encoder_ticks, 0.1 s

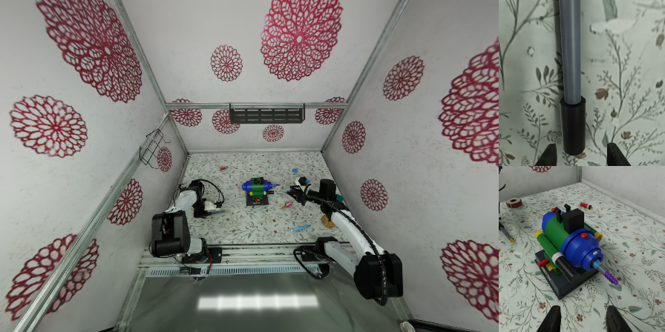R joints 2 56 32 -10 -49 -25, 268 -168 190, 53 77 -36, 82 -57 -1, 35. L joints 7 82 45 -55 2 86, 209 324 41, -1 -3 -100, -99 -17 1, 39. Camera -137 65 878, 65 -1 -76, -2 -100 0
2066,2685,2413,1929,1489,1764,35,2127,2977,2564,1423,2067,3030,39

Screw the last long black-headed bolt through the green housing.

2066,2685,2413,1929,1489,1764,35,2119,3011,2529,1503,2080,3016,38
